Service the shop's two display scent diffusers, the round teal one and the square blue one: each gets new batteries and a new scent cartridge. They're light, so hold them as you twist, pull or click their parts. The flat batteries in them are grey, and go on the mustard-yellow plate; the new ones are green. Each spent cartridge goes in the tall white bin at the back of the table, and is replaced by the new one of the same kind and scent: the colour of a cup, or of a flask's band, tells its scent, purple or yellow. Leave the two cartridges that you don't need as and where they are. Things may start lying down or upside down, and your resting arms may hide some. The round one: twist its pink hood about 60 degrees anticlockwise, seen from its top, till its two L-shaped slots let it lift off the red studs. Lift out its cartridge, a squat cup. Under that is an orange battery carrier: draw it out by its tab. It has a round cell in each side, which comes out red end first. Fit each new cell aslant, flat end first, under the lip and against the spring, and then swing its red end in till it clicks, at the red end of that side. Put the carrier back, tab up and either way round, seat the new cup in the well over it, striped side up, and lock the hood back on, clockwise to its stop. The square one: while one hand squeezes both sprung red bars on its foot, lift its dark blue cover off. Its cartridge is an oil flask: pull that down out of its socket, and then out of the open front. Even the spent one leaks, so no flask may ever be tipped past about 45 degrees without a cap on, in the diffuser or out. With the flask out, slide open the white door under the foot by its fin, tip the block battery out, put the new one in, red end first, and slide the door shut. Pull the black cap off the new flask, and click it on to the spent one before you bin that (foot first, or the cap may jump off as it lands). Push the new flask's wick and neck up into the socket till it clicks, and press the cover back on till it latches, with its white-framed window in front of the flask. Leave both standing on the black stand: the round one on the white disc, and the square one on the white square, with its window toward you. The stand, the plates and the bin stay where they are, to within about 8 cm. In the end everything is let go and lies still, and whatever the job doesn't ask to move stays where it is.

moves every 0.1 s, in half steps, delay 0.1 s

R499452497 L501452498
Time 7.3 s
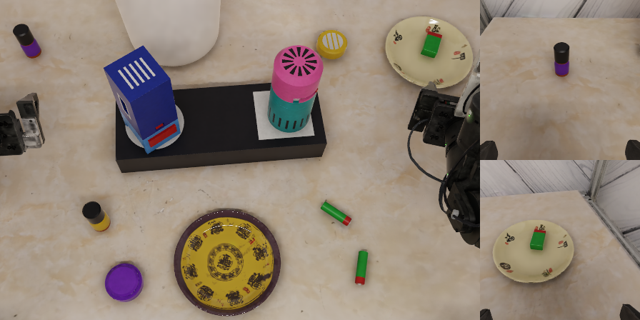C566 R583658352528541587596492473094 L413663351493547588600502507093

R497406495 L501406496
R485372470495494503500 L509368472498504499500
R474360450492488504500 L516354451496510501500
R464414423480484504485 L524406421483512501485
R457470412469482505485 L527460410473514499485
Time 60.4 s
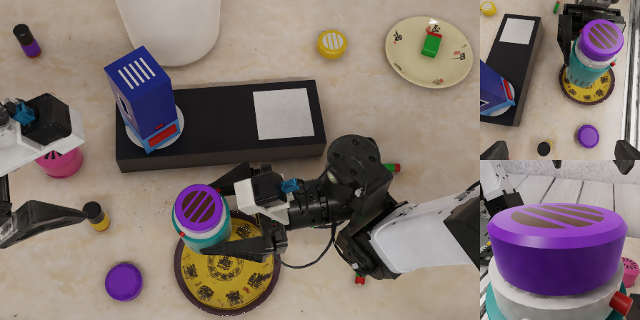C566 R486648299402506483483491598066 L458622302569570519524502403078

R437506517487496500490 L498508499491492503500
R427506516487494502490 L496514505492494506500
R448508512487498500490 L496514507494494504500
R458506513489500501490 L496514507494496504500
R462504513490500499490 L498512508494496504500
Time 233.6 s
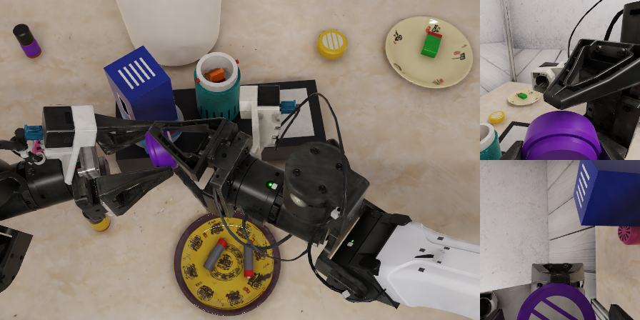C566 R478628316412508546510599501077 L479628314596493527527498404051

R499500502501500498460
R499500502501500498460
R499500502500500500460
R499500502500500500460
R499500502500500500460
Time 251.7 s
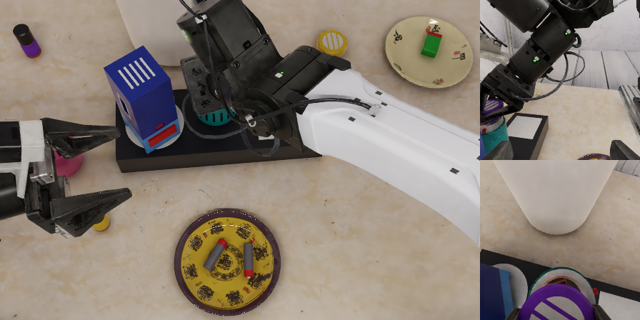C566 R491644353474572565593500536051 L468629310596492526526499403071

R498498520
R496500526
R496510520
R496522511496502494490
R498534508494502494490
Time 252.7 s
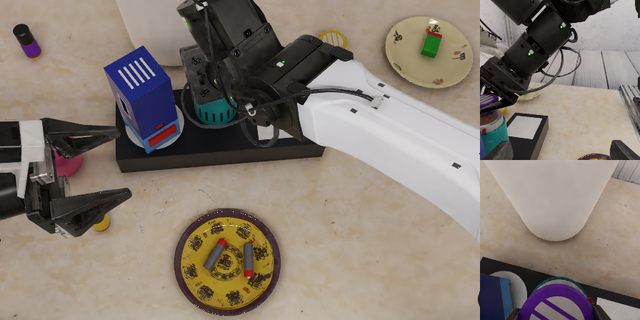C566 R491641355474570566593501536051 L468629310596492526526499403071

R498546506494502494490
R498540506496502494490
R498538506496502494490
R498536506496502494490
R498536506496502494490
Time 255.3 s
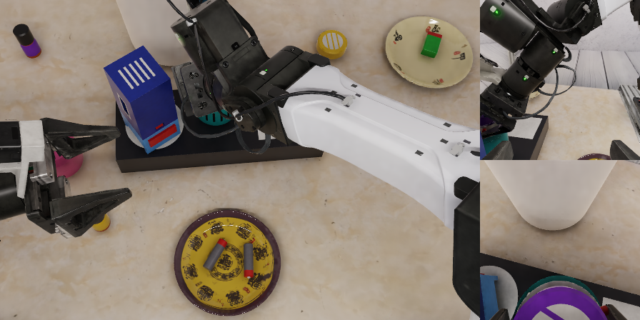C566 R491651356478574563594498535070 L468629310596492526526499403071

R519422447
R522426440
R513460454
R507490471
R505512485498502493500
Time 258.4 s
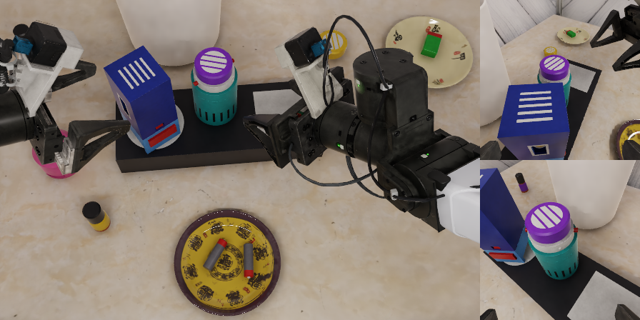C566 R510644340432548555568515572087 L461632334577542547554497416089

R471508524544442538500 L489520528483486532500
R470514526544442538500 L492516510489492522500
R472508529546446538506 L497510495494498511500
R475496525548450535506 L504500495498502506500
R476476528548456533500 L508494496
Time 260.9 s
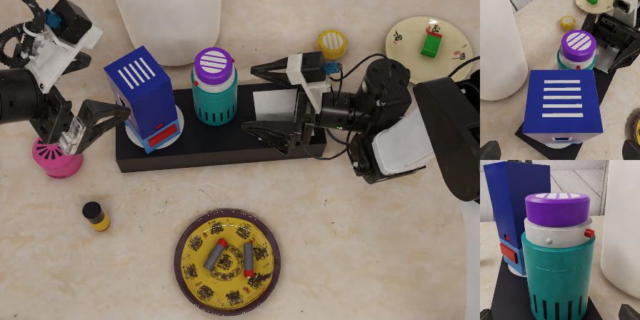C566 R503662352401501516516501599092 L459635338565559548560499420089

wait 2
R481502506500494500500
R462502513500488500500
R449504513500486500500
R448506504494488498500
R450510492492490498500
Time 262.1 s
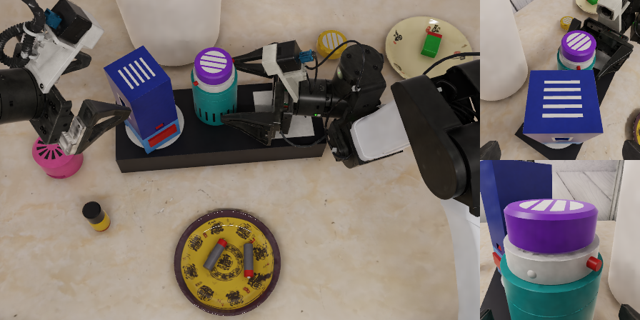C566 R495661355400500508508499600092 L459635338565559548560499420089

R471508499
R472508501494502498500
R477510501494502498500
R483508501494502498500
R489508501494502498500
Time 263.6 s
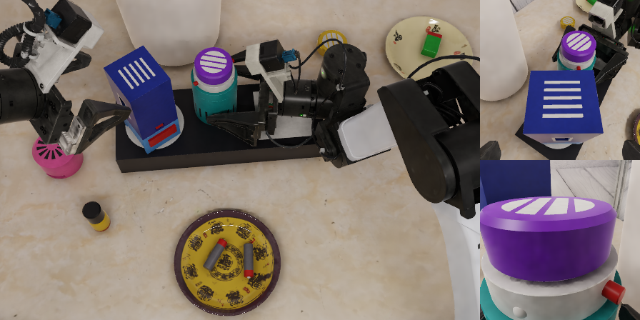C566 R490662355400501508508501600092 L459635338565559548560499420089

R500500500502500501460
R500500500502500501460
R500500500502502501460
R500500500502500501460
R500500500500500500460
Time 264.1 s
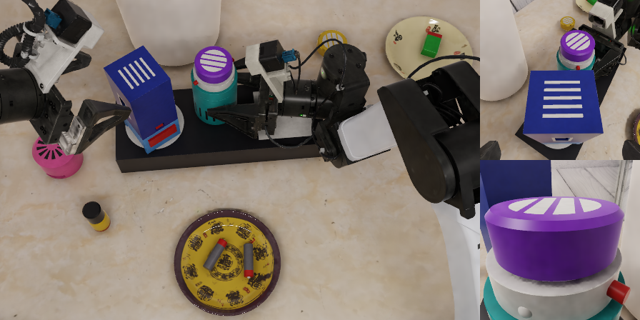C566 R490662354400501508508501600066 L459635338565559548560499420089

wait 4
L512512508
L525524514
L531532521
L526534523
L518524527500494500500
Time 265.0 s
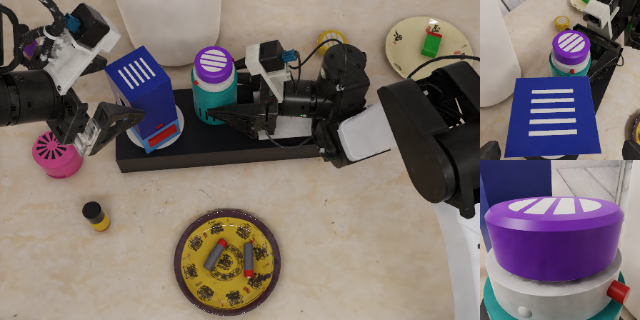C566 R490662354400501508508501600066 L463638339567559546557499418089

L508512521502494501500
L506508519502494501500
L505506518502494501500
L507510517501494503500
L507512517501494503500
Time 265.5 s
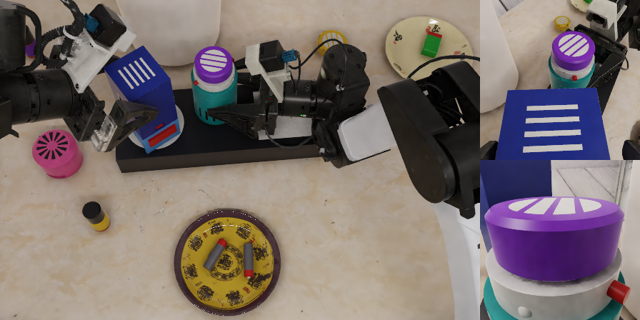C566 R490662354400501508508501600066 L467641342567559545557498418089

L507510517501494503500
L505508518502494501500
L501506515502494501500
L498502512502494501500
L497500509501494503500
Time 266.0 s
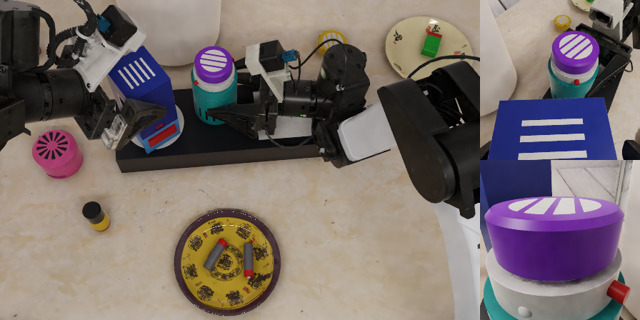C566 R490662354400501508508501600066 L469643344567559546557498418089

L496502507501494503500
L496502507
L496502505
L497502503
hold
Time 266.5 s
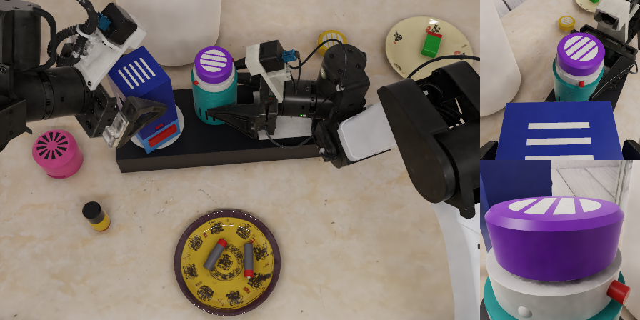C566 R490662354400501508508501600066 L469643345566559547559499419089

hold
hold
hold
L501502498498500499460
L501502498498500499460
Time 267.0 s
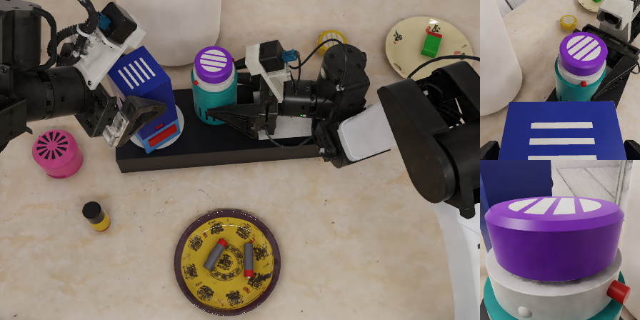C566 R490662354400501508508501600066 L469643345565559548560500420080

L501500498500500500460
L501500498500500500460
L501500498500500500460
L501502498500500500460
hold
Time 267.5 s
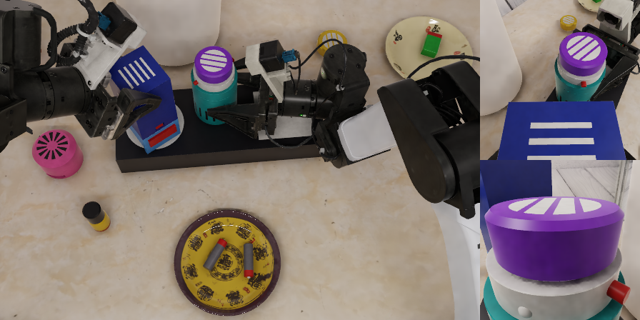C566 R490662354400501508508501600066 L469643345565559548560500420064

hold
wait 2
R500472500 L501474498
R500444500 L499444497
R530436493500510500490 L520440502498490499490
R557428487504518501490 L544438508501480498490
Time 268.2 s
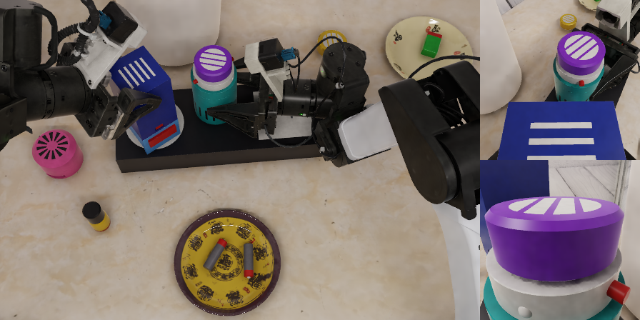C566 R490662354400503509509504600066 L469643344564561547560499420064

R568426485511520504490 L553436513506476496490
R580424493517524506490 L559436519509472492490
R589426498521528507490 L558436529511466491490
R595426491523530506490 L561436537514460490490
R567424495527520507490 L546436538514470488490
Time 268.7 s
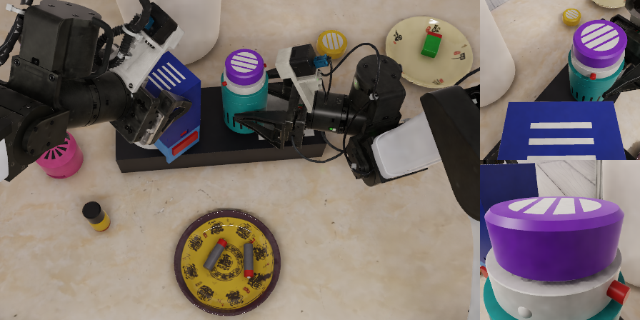C566 R501660351402507521522512597066 L478643342555566551569499427064

R565420494529520507490 L546438547517468487490
R570420491530520506490 L549438550517464487490
R586424482528524505490 L563436550519460487490
R568426493528518505490 L550438546519470487490
R565426494530520504490 L548438545520468485490
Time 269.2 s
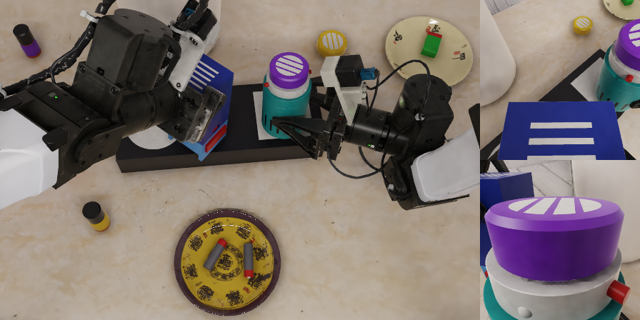C566 R517657348408509537538513591066 L489643344543567560581501441064

R569428489530520504490 L550438546517464487490
R585430478527524502490 L565438547519460487490
R567432488529518501490 L550438540517468487490
R566428490529518501490 L544438538517466487490
R568432486530520499490 L541438541514462488490
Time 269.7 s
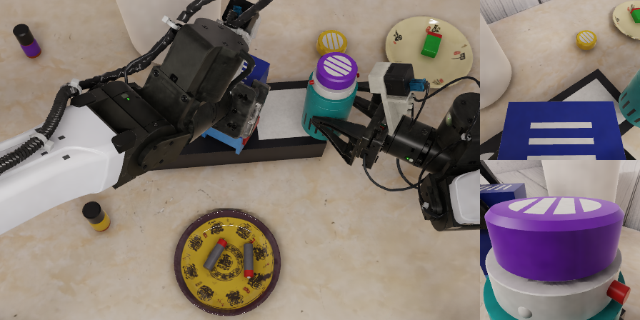C566 R531654346415508552552512584066 L500643346533566568589502454064

R581436476526524498490 L556438546516458489490
R564438483528518499490 L544440538516466489490
R564438485528518497490 L540440532516464489490
R564442483527518496490 L533440534514462488490
R569444476525518495490 L540440538516460489490
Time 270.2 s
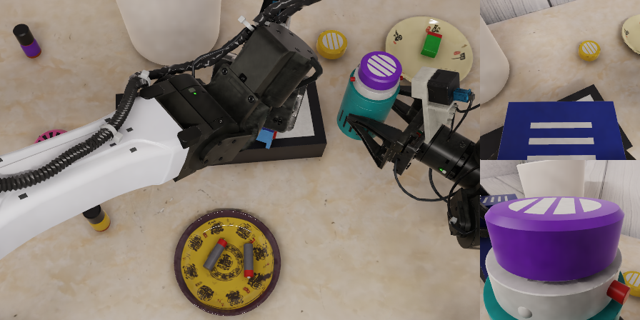C566 R544651344423508564564511576066 L510643349521565573595504469064

R565442481525516495490 L537440533516464489490
R534450486523506495490 L522452528516470490490
R509460486520498496490 L508464528515474492490
R498466487518496495490 L501470528515476492490
R497466489518496495490 L501474528515480492490
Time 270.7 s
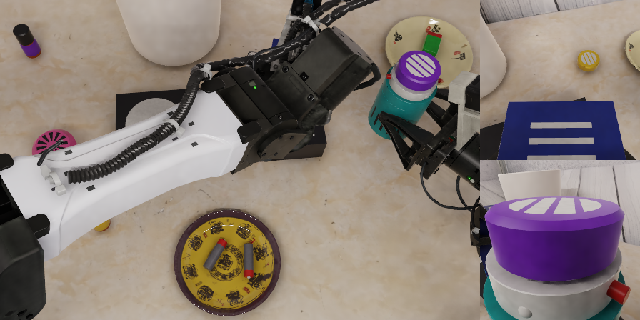C566 R554648343431506572572508569066 L518643350512564576598503482064

R497464489518496495490 L501480528513484494490
R497464491518496495490 L500486525512488496490
R499466491518496495490 L500490525512490496490
R500472494516496497490 L500496525512490496490
R501484496509498497490 L498502525509492497490
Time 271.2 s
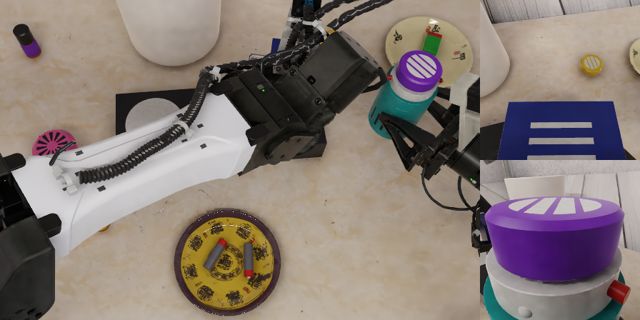C566 R553645341429503571571505571066 L518643351510562578599502486064

R503492499 L497500522509492497490
L498500520507492498490
L496500520507492498490
R503504503 L496500520506494500490
R501504503 L496500518506494500490
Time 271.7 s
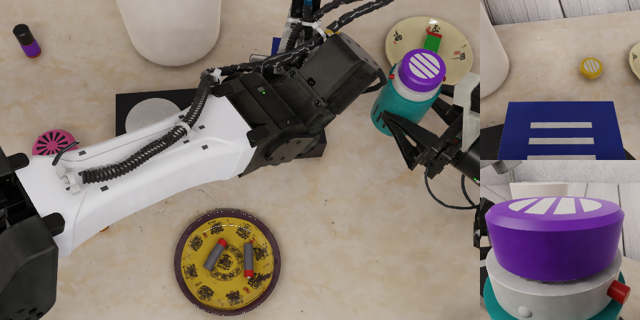C566 R553643341429501570570501571066 L519643352510561579599501487064

R501504503 L496500518506494500490
R501504503 L496500518506494500490
R501504503 L496500513
R501504503 L498498508
R499504502 L497498503
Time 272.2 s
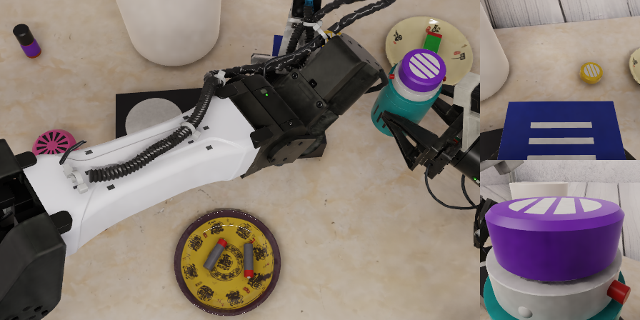C566 R553643341429501570570501571066 L519643353509559581599500489064

L497498503
L497498503
L497498503
L497498501
hold
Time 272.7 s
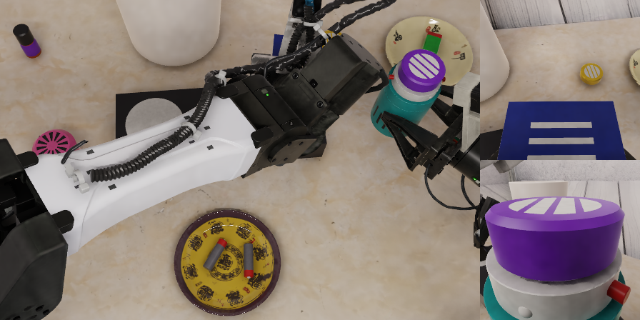C566 R553643341429502570570502571066 L519643353509558581599500489064

hold
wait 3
L496498501499500502521
L496500501499500502521
L496500501499500502519
L501500498
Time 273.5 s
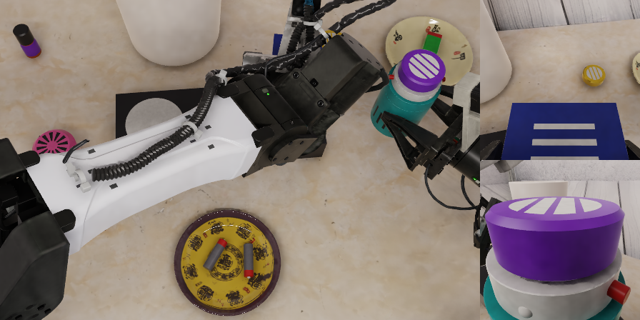C566 R553643341429502570570502571066 L519643354507558581600501491083

L503500497
L504500495
L501484471
L499466445
L495450425
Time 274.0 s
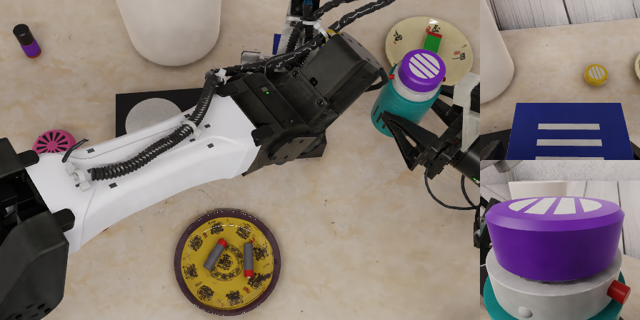C566 R553643341429502570570502571066 L518644353506558581600503491083

L493428407
L490432427502500492500
L485450455502498492500
L482478479
L483496488
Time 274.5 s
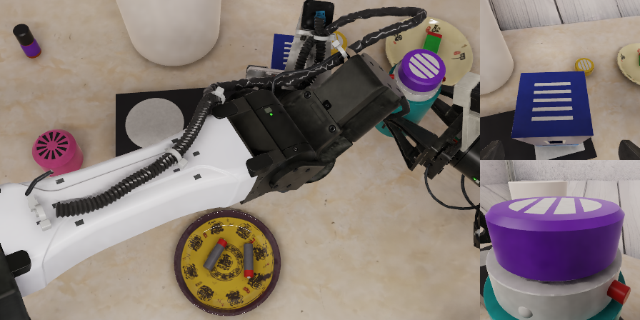C566 R553643341429502570570502571066 L520635342509558581599502488083

L485496489
L487490489
L490486491
L496480494
L499482497
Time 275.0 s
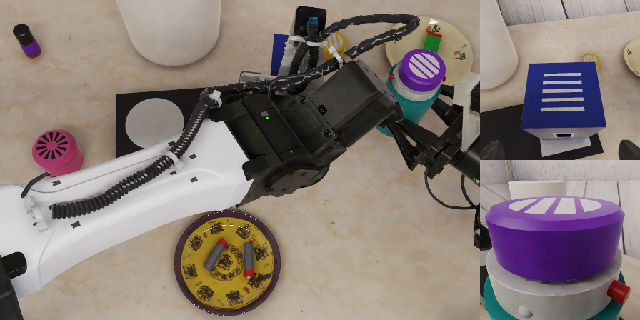C566 R553643341429502570570502571066 L517636341507559580599502489083

L501492498
hold
L502506501
L500506500
L502506501
L502506501
L502504501
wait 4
L473498499497508503500
L444494496494518504500
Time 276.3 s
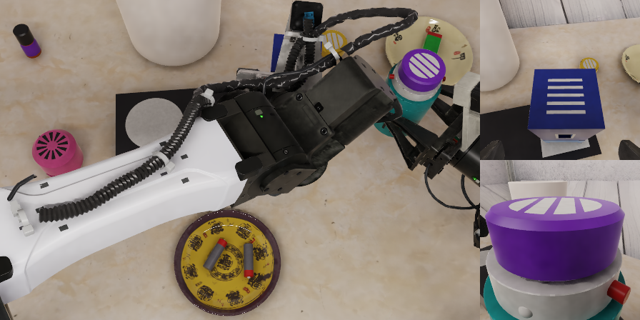C566 R553643341429502570570502571066 L517635341508558581599501490083

L423484491494526504500
L443464500497522495500
L453466501501526492500
L456488498497532495500
L439514493493536502500
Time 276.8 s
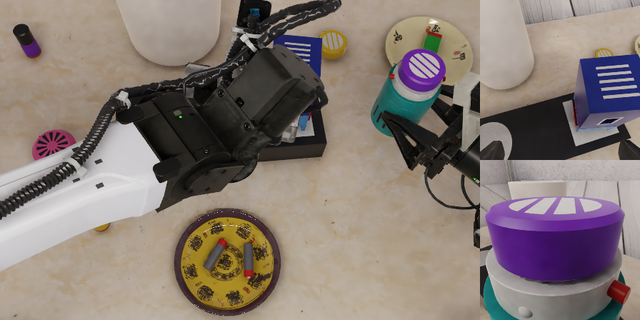C566 R553643341429502570570502571066 L502634340513562578598504481083

L458504499496528499500
L465496499499530496500
L464498494499534496500
L448510491496538499500
L461500498499530497500
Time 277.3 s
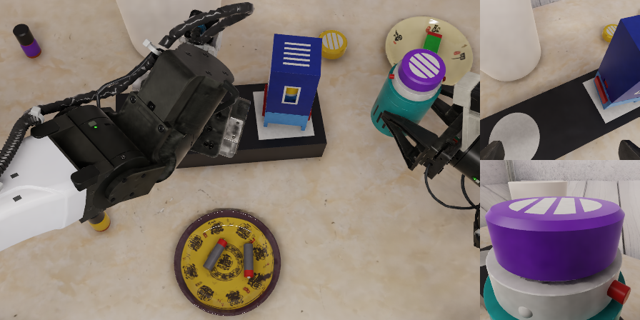C566 R553643341429502570570502571066 L487639338521566572594506468083

L466498495499534496500
L465504493499536496500
L447514489497540497500
L462504494499532497500
L468502494499536496507
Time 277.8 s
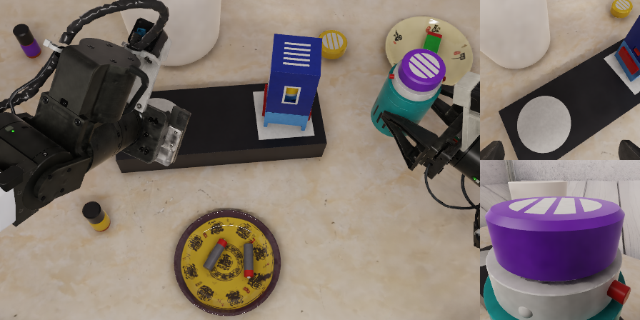C566 R553643341429502570570502571066 L473643338528570566590505457083

L467508491499538496507
L449518488497540497500
L463508490501534498500
L469508486501538498500
L464514482499540497500
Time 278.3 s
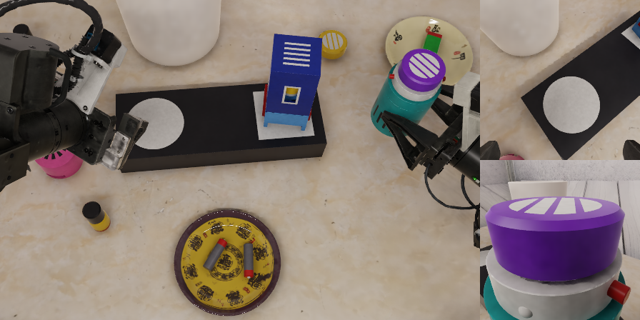C566 R553643341429502570570502571066 L459648338535572560584504445090

L447524481494542498500
L462516481497534497500
L469520479497538497500
L468528477494542498500
L451538477491542497500
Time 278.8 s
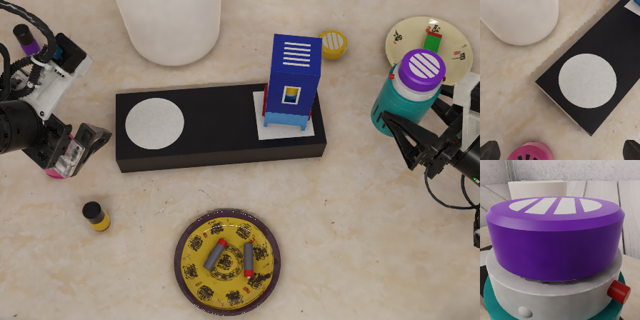C566 R553643341429502570570502571066 L447651337542574553575505434090

L464532482491534497500
L471526484496536494500
L468516489500538494500
L458520494500538494500
L466514495500532494500
